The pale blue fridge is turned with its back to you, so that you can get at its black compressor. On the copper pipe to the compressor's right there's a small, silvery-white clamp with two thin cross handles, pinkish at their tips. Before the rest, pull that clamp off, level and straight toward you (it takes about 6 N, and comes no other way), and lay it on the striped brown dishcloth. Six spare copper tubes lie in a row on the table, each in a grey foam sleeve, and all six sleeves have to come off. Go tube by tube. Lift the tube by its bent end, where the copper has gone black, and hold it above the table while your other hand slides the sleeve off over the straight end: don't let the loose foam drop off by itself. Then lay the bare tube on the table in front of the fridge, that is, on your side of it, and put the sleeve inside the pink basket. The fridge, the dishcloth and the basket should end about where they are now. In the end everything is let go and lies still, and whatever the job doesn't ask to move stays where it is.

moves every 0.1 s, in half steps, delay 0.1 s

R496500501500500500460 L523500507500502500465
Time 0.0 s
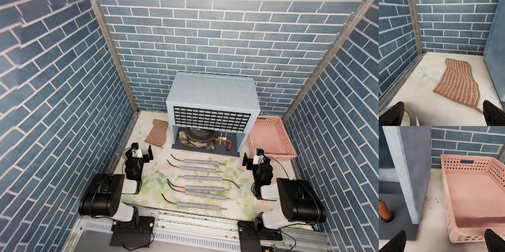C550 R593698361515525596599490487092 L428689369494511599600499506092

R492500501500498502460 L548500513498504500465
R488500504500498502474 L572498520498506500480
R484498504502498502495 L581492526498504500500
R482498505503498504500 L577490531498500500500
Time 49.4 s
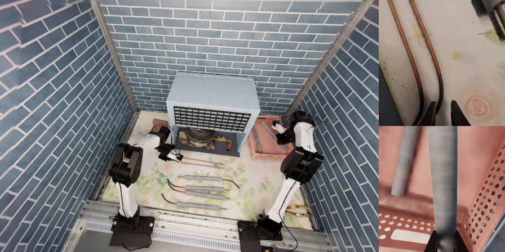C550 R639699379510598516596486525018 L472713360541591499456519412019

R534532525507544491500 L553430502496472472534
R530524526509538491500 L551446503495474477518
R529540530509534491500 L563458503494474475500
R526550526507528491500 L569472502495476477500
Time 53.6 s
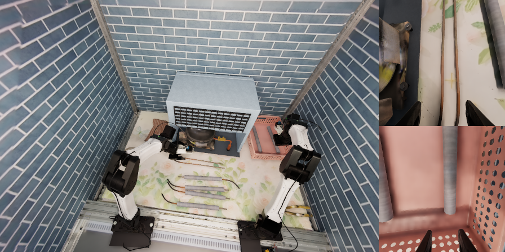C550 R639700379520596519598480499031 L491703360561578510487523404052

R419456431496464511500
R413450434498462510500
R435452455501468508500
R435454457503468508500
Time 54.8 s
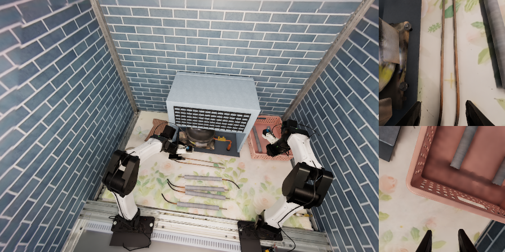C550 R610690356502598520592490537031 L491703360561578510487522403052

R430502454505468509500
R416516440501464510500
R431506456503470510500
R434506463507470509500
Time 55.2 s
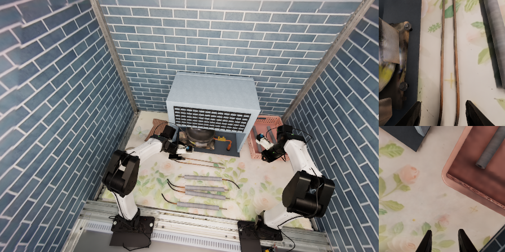C550 R601692349497598519587494549031 L491703360561578510487522403052

R432514464507470509500
R416526452503466510500
R432514464505472509500
R433514470507472509500
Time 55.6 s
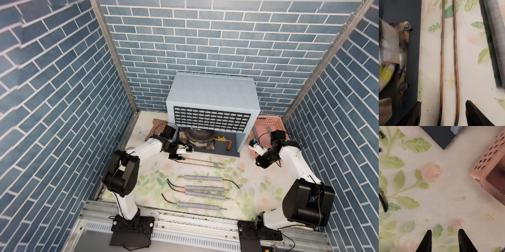C550 R593696344492598519581496558031 L491703360561578510487522403052

R431518470508470511500
R417528460506466511500
R431518468503472510500
R433518471505472509500
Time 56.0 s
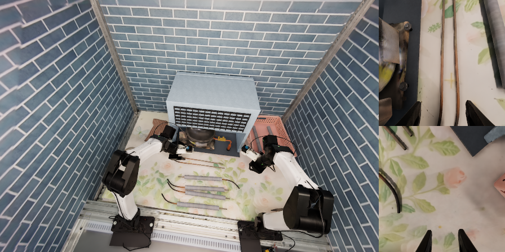C550 R583700339487597518573497568031 L491703360561578510487522403052

R429522474506472511500
R416534464504468512500
R433524470504474512500
R440526475506474511500
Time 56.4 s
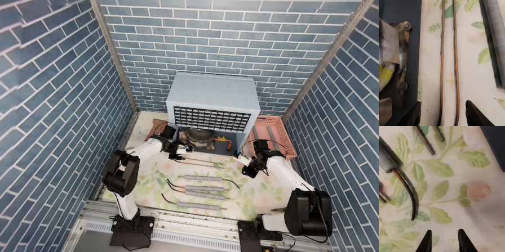C550 R571706335481597515562500579031 L491703360561578510487522403052

R442530478506476511500
R440536475506474511500
R440532475504474512500
R459520482504482512500
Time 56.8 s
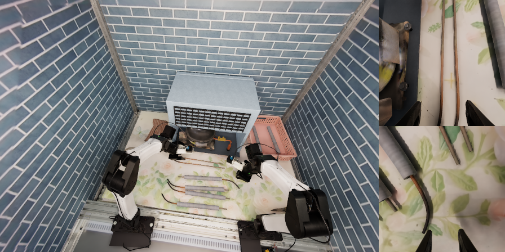C550 R564711332477596514554500584031 L491703360561578510487522403052

R470520488503484510500
R478524487501484510500
R477530481499484508500
R479530479499484508500
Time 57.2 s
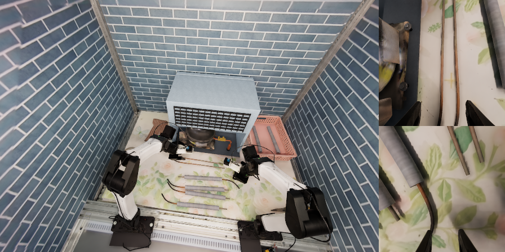C550 R562713332475596515550499586031 L491703360561578510487522403052

R479526481499484506500
R481522483499486506500
R481522483499486506500
R483524480497486507500
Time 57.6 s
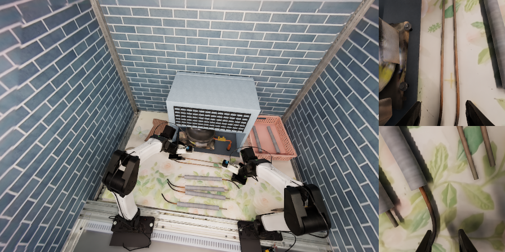C550 R560717332474595515547499588031 L491703360561578510487522403052

R485520480497488507500
R487514480497490507500
R489508479497490507500
R489506479497492507500
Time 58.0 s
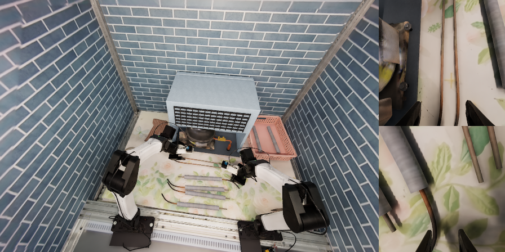C550 R559718332473595514545499589031 L491703360561578510487522403052

R489506479497492507500
R491506479497492507500
R491504481497494505500
R494500489
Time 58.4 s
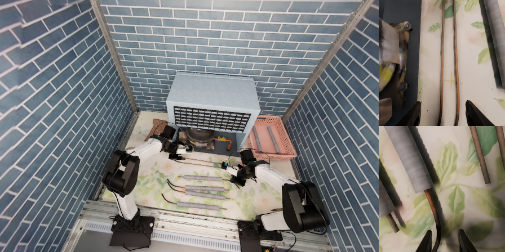C550 R559719330471595513543501590031 L491703360561578510487522403052

R497496494
R500496498
R500496500
hold
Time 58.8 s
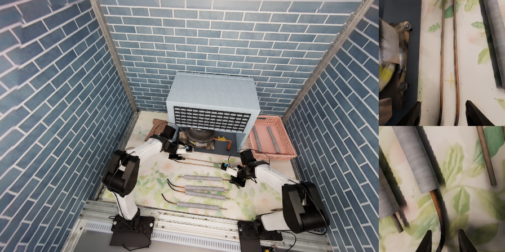C550 R558719329470594512542502591031 L491703360561578510487522403052

hold
hold
hold
hold
hold
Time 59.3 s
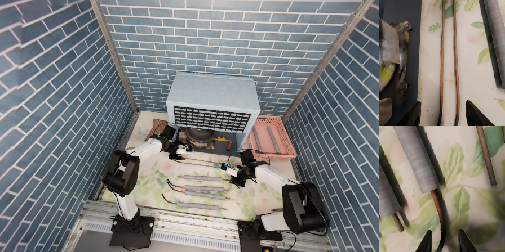C550 R558719329470595512542502591031 L491703360561578510487522403052

hold
R502508498
R501516496
R501522496
R500522502
R499520506
R499522508
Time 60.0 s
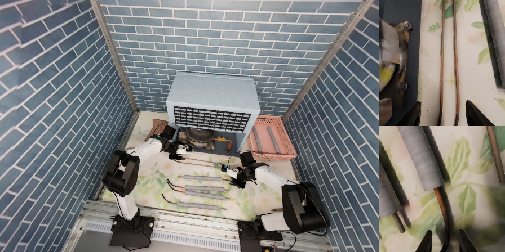C550 R558721328470594512542502591031 L491703360561578510487522403052

R501524504
R501524504
R500522502
R501520504
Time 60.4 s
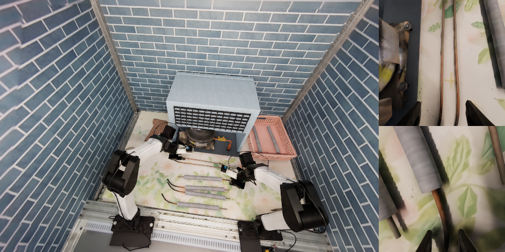C550 R558723328469594512542501591031 L491703360561578510487522403052

R500516502500500500468
R500514502500500500468
R500512502498500500487
R500512502498500498496
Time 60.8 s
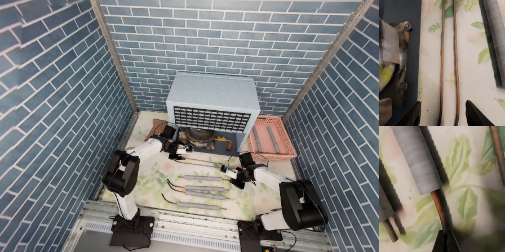C550 R558724328469594513541501591005 L491703360561578510487522403052

R500512500498500498496
R500512500498500498495
R500506500
R500500500
R500488502
R501474504
R499450518
R499428533
R497426559504504501495
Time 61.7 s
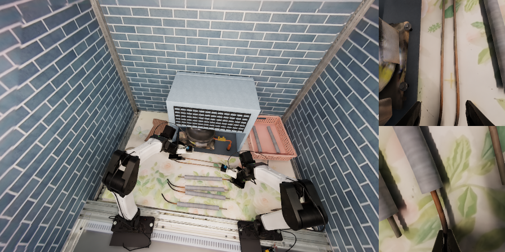C550 R558721329470595511541503591005 L491703360561578510487522403052

R496438565502508502495
R499464545498508502495
R500478538494508503495
R501480536494510503495
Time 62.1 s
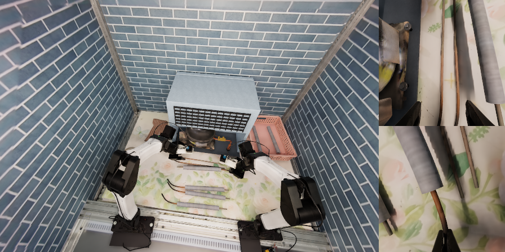C550 R556713339469594514542500591005 L491703360561578510487522403052

R501476544497510505495
R500476542501510504495
R499478535499510504495
R500482528499508504495
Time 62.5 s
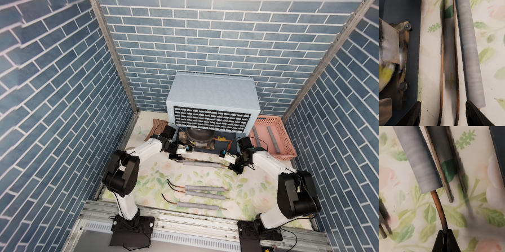C550 R556711344469594514544501590005 L491703360561578510487522403052

R500482528499508504495
R500482528499508504495
R500482526499508504495
R500482528501508504495
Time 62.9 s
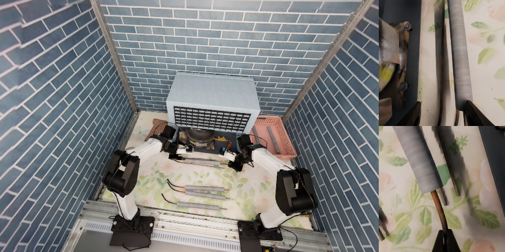C550 R556710347469594514545502589005 L491703360561578510487522403052

R502484524501508504495
R501486520501508504495
R502488516499508504495
R502488514499506504495
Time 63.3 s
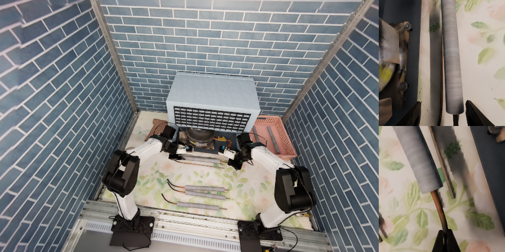C550 R555709349469594514546502589005 L491703360561578510487522403052

R502488512501506504495
R502488512501506504495
R502488512501506504495
R501488510501504504495
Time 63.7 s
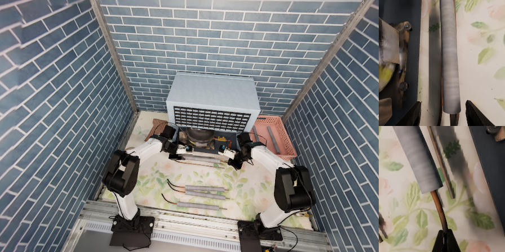C550 R556708350469594514547502588005 L491703360561578510487522403052

R499492508
R500498500
hold
hold
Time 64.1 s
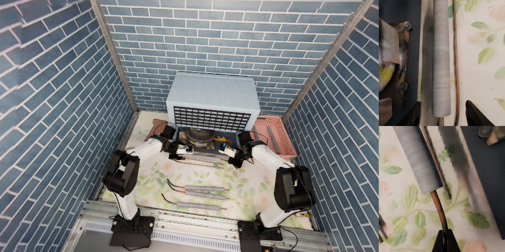C550 R556707351468594515548503587005 L491703360561578510487522403052

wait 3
L519522505
L536546509
L536548511
L528556512
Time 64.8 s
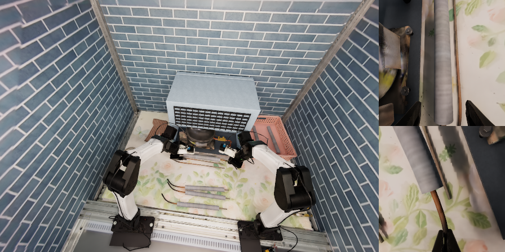C550 R556707351468594514548503587005 L495704360563577510485525404052

L514552512496494503500
L506538513496494503462
L503532510496496503462
L501528508496496503479
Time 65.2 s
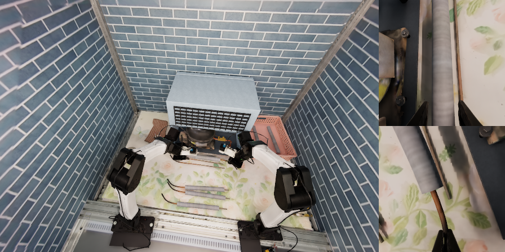C550 R556707351468594514548503587005 L497707360563577510485525404021

L501528506496496503493
L501528506496496503494
L499528506494496503494
R512500498 L473526508494496503504
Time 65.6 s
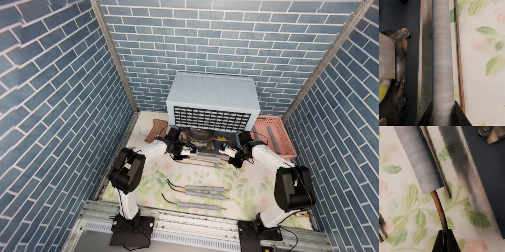C550 R556707351468594515549503587005 L497707361563577510485525404020

R524498496 L447520510497496505500
R538498494 L421512512
R545498491 L399510513
R545496487 L394504508
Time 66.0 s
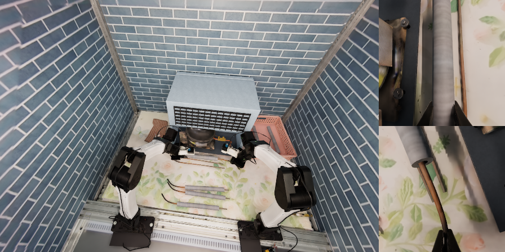C550 R562708351469594515550503586005 L489711364562578511488524404021

R530496485 L425498497
R530496481 L428492494498506500500
R534496481 L426488495498508498500
R543496479 L411486499500506498500
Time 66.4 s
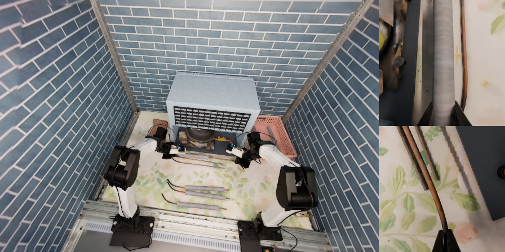C550 R567708351468594515550503587005 L478712365561579511489522403020

R532494483 L431484498499506496500
R532494483 L437482497501508496500
R534494481 L437480499501510496500
R542494482 L424478505501510494500
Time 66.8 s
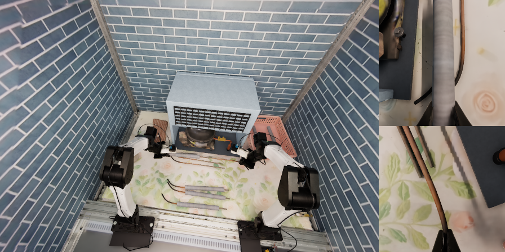C550 R574708350468593515550504587005 L465713366560579511489522403020

R532494483 L436482505501508494500
R520494485 L437488499499510494500
R510494486500494500495 L439488495499510492500
R512494486 L427484501499510492500
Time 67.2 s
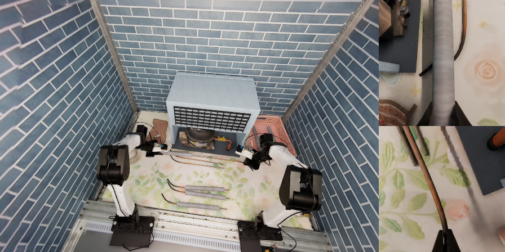C550 R579708349468593515550503586005 L453712369560579512489523403020

R508494489 L439484499499508492500
R504494489 L465484493499508492500
R499494492 L490486485499510492500
R497494492 L504484487499508492500
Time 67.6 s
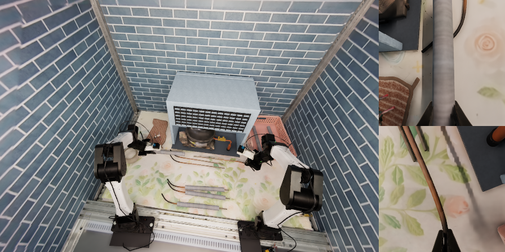C550 R580708348467593515550503587005 L443712370560579512488523403021

R499494492 L505484491499506492500
R499518492 L505454493499504492500
R499542492 L505424495499504492500
R499544494 L505424495499504492500
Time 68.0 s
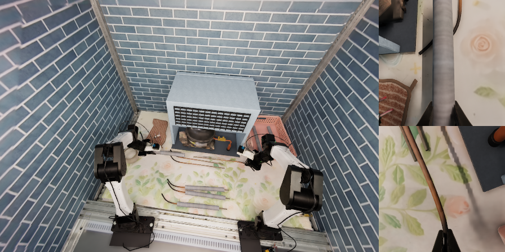C550 R580709348467593515549503587005 L443710370560579511487523403021

R476534514506498499495 L507438493495504493500
R453518537514498498495 L510458486491504493500
R433514552518500497495 L510466488489504494500
R421516556520502497495 L511474490489502496500
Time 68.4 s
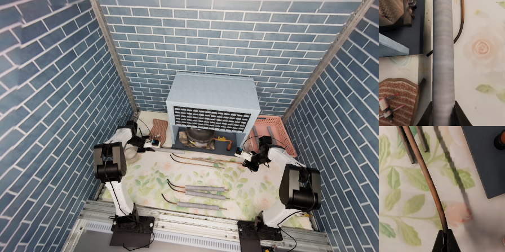C550 R576712350467593518547500588005 L443705371560579510487522403021

R433518554518508497495 L509482491487502496500
R454542545514510496495 L510488488485502496500
R471562539509512495495 L511490490483502496500
R488564526505510495495 L511490490481502497500
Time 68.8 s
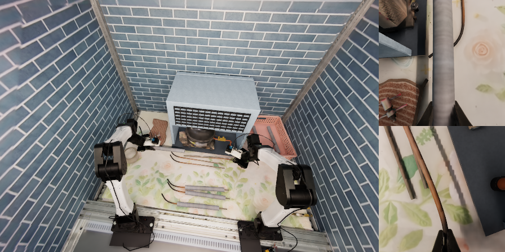C550 R564715357466591525545493589005 L444704372560579507487519403021

R497554521503510495495 L511490490482500499500
R503534518505508495495 L511490490482500499500
R502524516505506495495 L508490489480500499500
R501518510503504495514 L509490491480500499500
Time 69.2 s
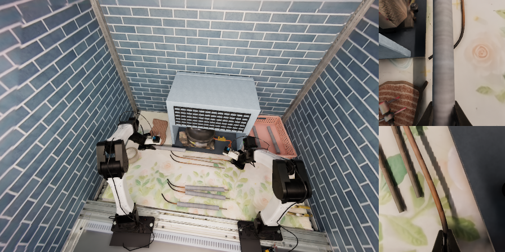C550 R564721358467591526547492588005 L445703373560580503486514402021

R503516506501504496514 L506492489480500499500
R502512502501504496512 L508492485480500499500
R502512500499504494500 L508490485480500501500
R507496493499504494500 L508488487480500501500
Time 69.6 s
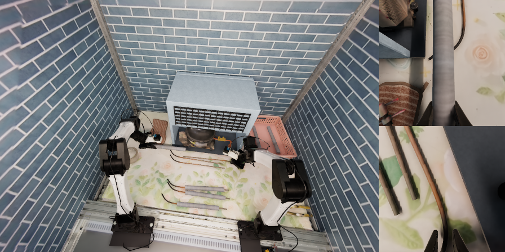C550 R564721359467590528547491588018 L445704374560580498486508401021

R514480488499504494500 L508488487480500501500
R492458487503502492500 L508490485482500499500
R468438491508500489500 L506492483482500499500
R463438497512500488500 L506492483484500498500
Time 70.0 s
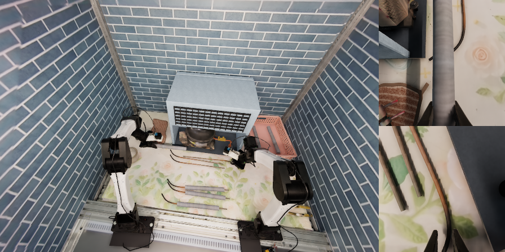C550 R563718357467591527547491588018 L446704375559580495486504401021

R445452508518500483534 L512490484486500498500
R440468517523500478534 L519488481488500498500
R447478522523502478519 L519488481490500499500
R444476531529502479500 L525488480490500499500
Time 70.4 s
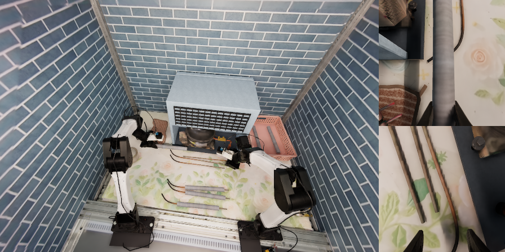C550 R550712356471591530538482591051 L448704375559580492486501401021

R443472539535504479500 L529488479492500499500
R451472540534506481500 L528488482494500499500
R441468541536504481500 L532488481494500499500
R440466545538504480500 L532484483
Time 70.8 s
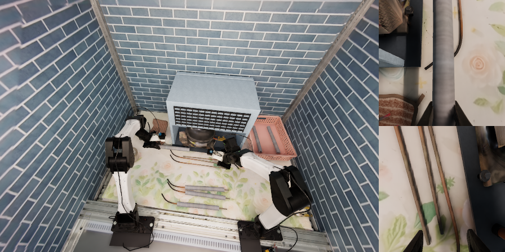C550 R540711357477589538531469590051 L452705374559580490485498401021

R446468546536506483500 L526480484
R438472546538504482500 L528478484
R436476546538504480500 L530474485
R444478543534506483500 L528472486
